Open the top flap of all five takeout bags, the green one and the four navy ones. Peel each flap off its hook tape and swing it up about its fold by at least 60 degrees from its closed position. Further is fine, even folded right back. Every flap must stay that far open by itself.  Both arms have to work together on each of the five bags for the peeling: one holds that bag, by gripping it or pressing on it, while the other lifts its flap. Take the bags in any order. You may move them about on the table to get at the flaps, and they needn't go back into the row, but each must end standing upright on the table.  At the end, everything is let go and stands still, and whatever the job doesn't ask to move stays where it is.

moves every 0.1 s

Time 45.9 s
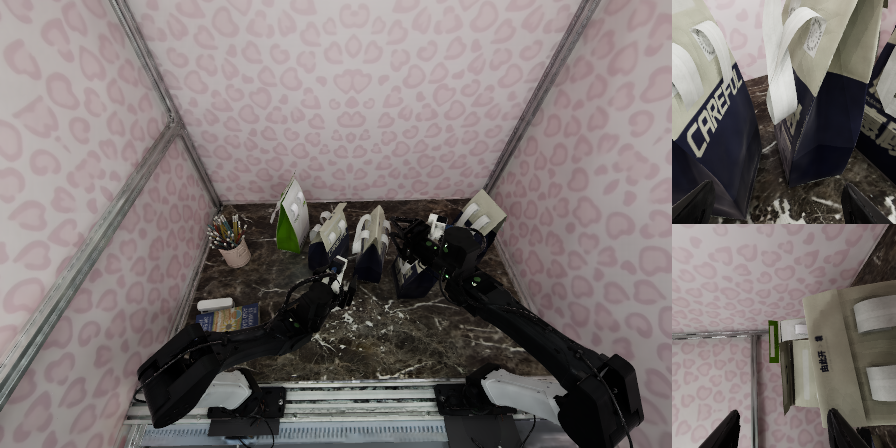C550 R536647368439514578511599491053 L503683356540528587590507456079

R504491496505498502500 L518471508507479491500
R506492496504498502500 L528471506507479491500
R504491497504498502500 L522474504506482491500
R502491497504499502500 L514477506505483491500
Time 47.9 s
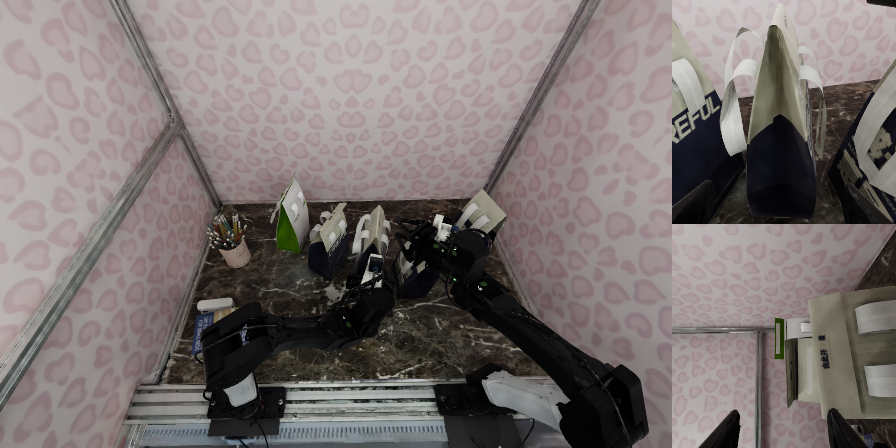C550 R539646366438509578509599495053 L523676356516521597598505482079

L500492502502497495500
L500495501501498497500
L500498500
hold
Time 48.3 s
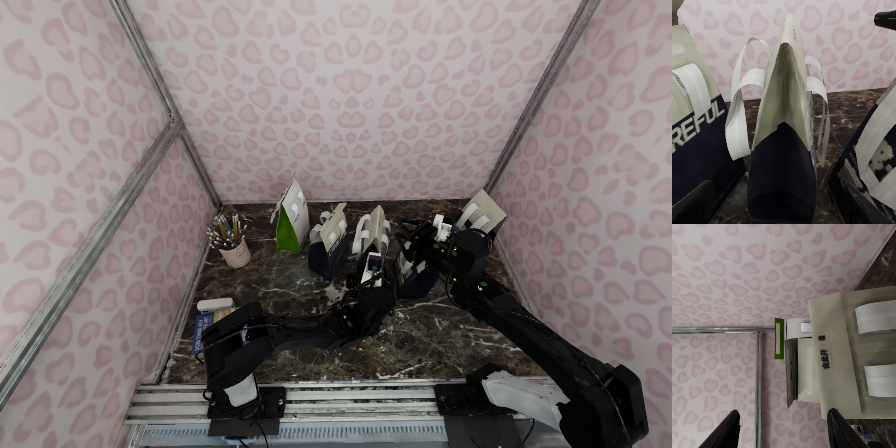C550 R539646366438509578509599495053 L523675356514519597599503485079

hold
hold
L503499512
L505499524
L506501533
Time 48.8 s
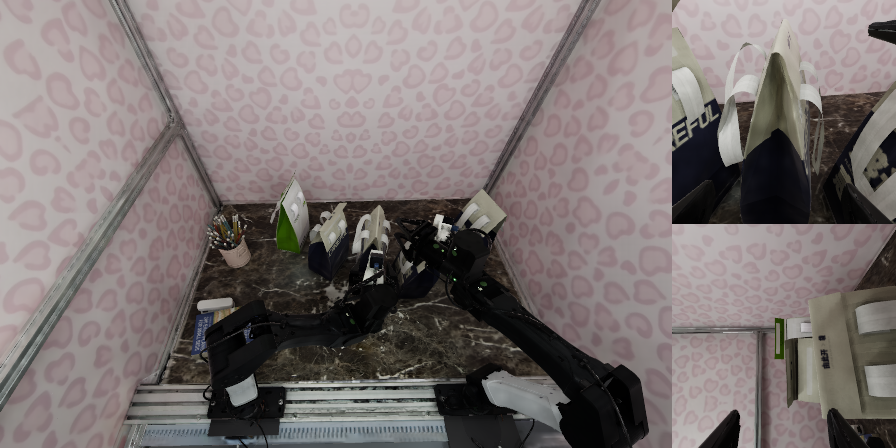C550 R539646366438509578509599495053 L525674358514518597599501485079

L504503537
L503506528500503502500
L505507519500504502500
L504507511500504502500
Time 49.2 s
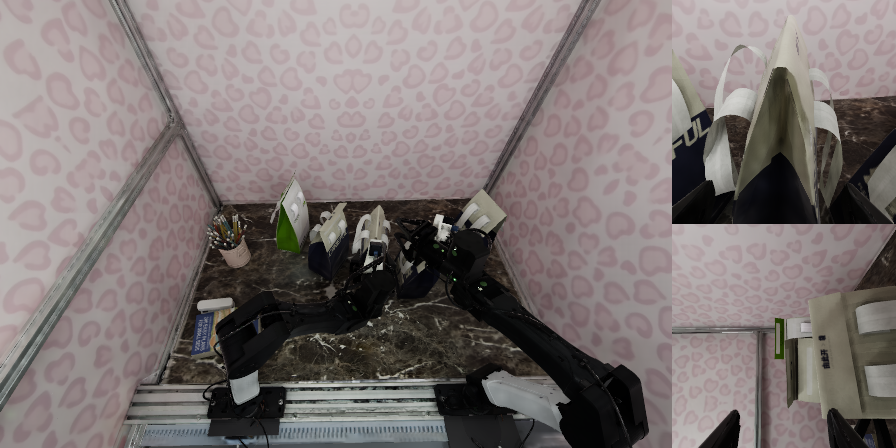C550 R539646366438509578509599495053 L525676367514519597599500486079

L503505507500503502500
L501502506
L500501505
L499501505500502502490
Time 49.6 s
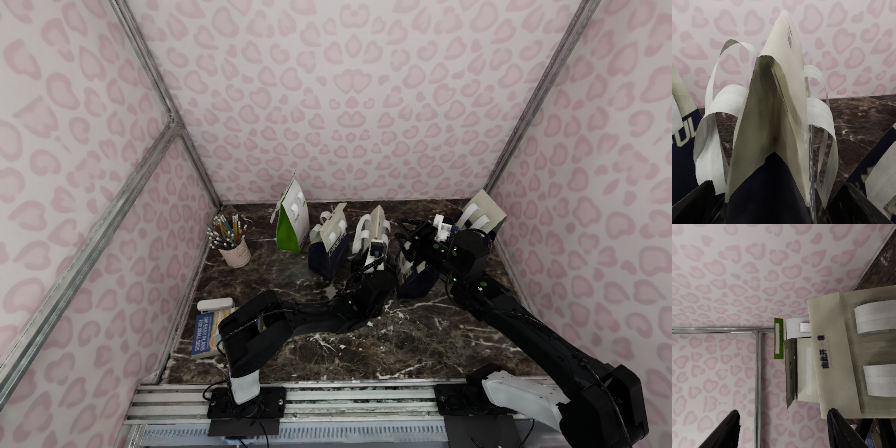C550 R539646366438510577509599495053 L526677368515519597599500485077

L499501505500501502490
L499502505500501502481
L499502504500501502481
L500501502500501502481
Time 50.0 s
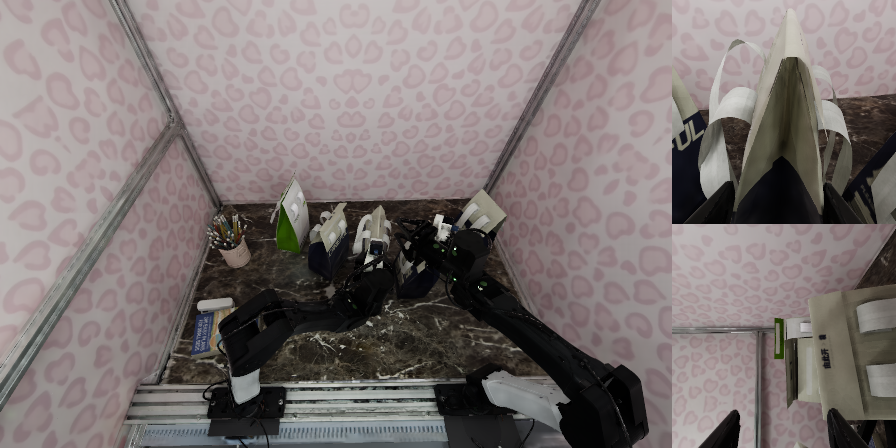C550 R539646366438510577509599495053 L526677369515519597599501485055

L500501500500501501481
L500501500500500500481
L500501500500500500490
L500501500500500500490
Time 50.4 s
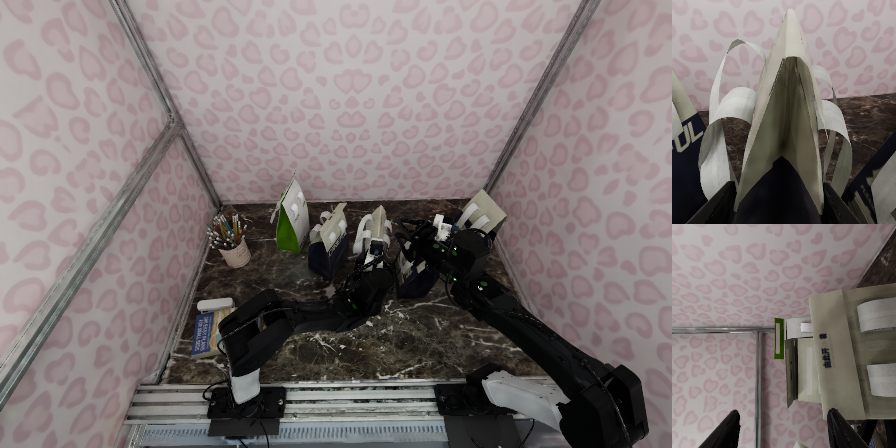C550 R539646366438510578509599495053 L526677369515518597599502484053

L499490499500501500490
L498479499
L489471494499509500490
L479463488500516500490
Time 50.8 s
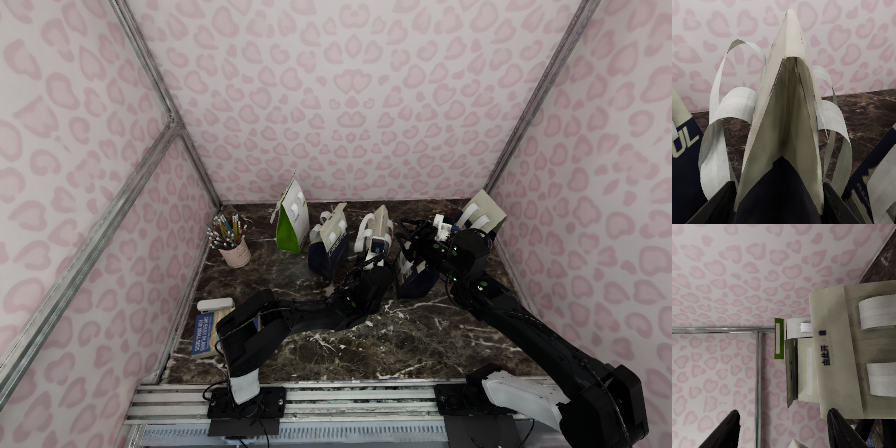C550 R539646366438510578509599495053 L526676369518520596598503481053

L477465486500516498490
L483476487501513499490
L494492489500512501490
L497506489498511504490
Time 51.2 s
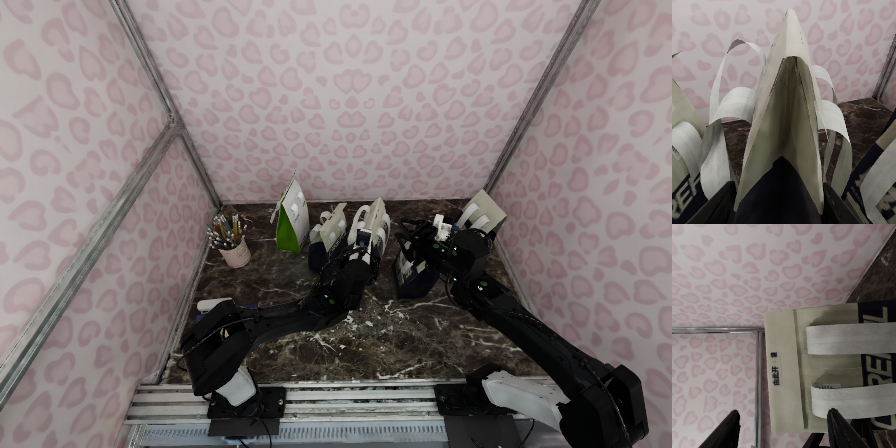C550 R539646366438510578509599495053 L520666367531518593595501469053

L495504492498507502490
L495496493500504500490
L496492494
L495494494
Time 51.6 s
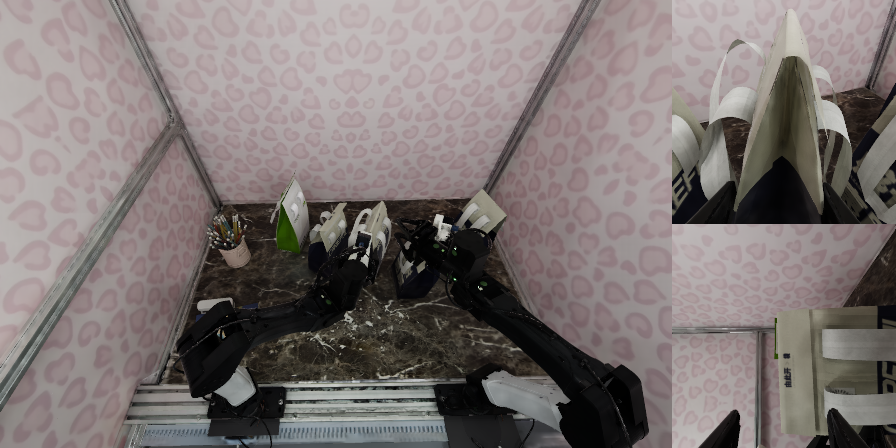C550 R539646366438510578509599495053 L520667366534520592593502464053

L495494495
L494494495
L495494496
L497496498
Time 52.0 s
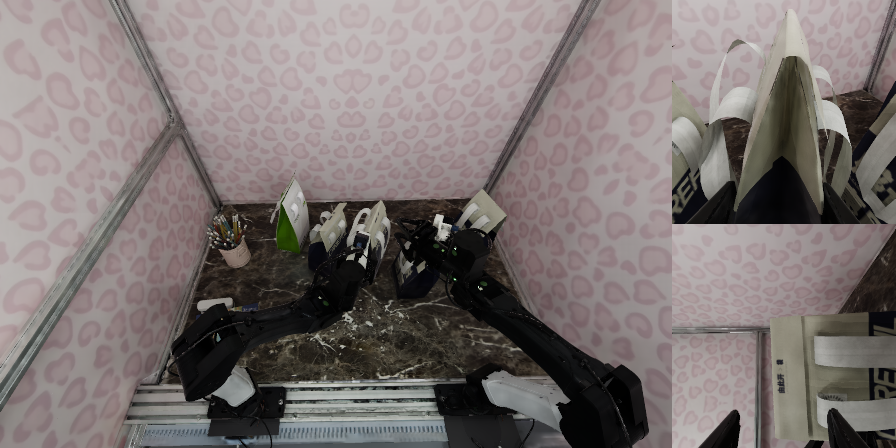C550 R539646366438510578509599495053 L519666365535519592593501464053

hold
L500503500
L500503500
L500502500
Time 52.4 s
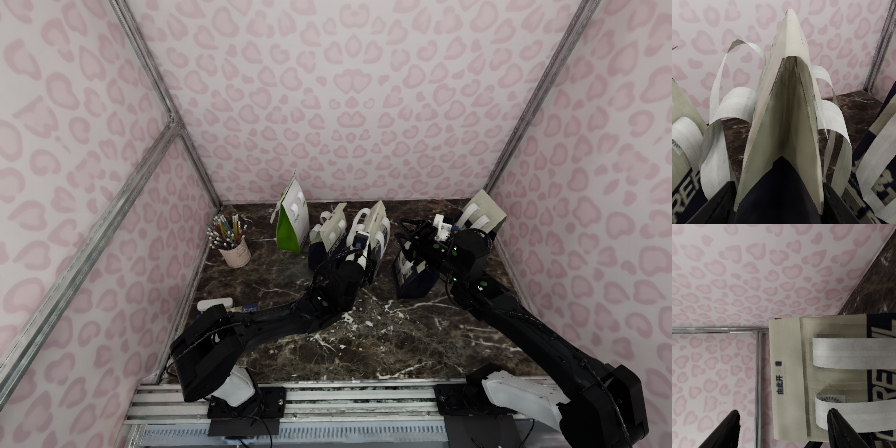C550 R539646366438510578509599495053 L518666365535519592593501464053

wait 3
R490504504
R480507507
R472508511
R468507514500502500500
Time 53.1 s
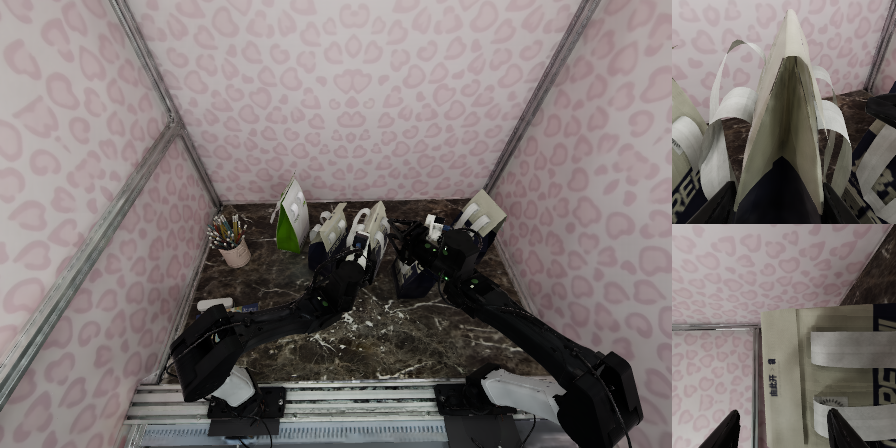C550 R533648368436511576510599494053 L518666365535519592593501464053

R471502515501503501500
R475497515502504502500
R481495512502503502500 L503499499
R486497508 L503499499
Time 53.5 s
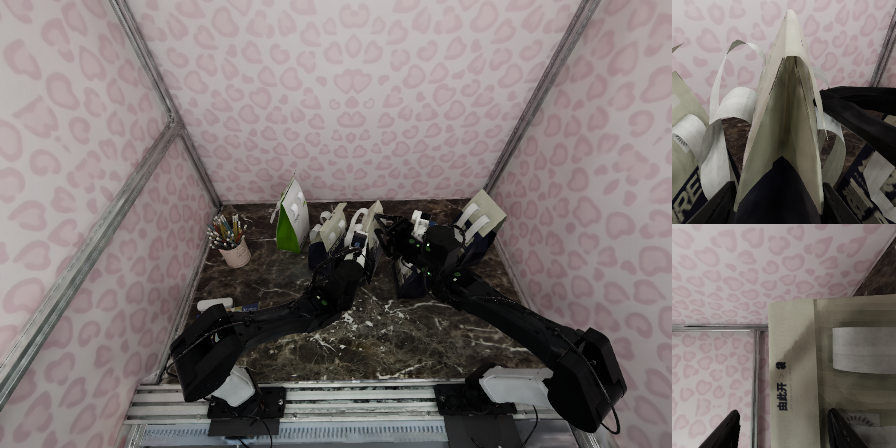C550 R526647371437510577510599496053 L517666366533520592594502466053

R491495506 L503498499
R494490505 L504498498
R494486504 L505499498
R495485502 L504500498
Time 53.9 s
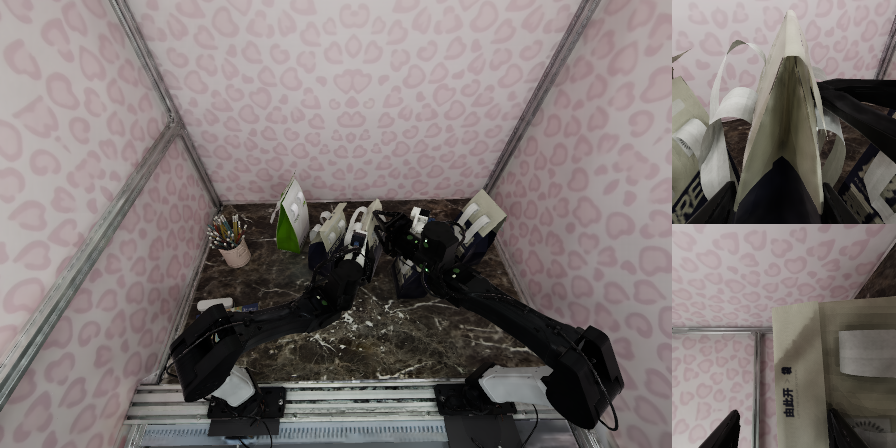C550 R525645372439510578511599495053 L517665366533518593594501466053

R499484500 L504503498
R503482498 L504505497498502502490
R507479497501500503500 L503506498498502502490
R510474496502500503500 L503505498498501502490
